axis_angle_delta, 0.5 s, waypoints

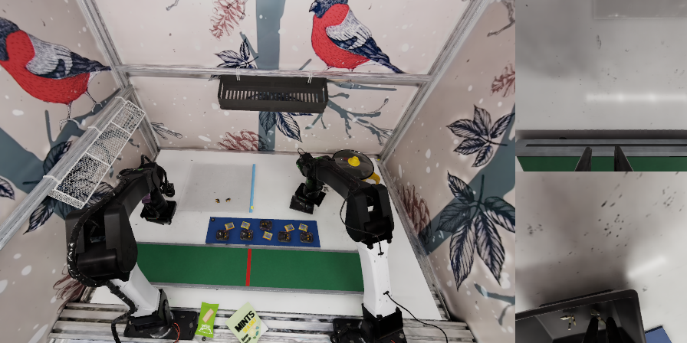R 420 -162 28, -1 -1 -100, -51 -86 1, 5. L 297 364 78, -1 0 -100, 0 -100 0, 19. Camera -82 29 809, 66 2 -75, 4 -100 1

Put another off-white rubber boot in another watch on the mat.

right position: 0.2 0.1 3.1; rotation: 0.15 -0.50 0.85 0.5; gripper: 0.2
left position: 0.0 0.0 0.0; rotation: -0.75 0.19 0.63 0.1; gripper: 2.0
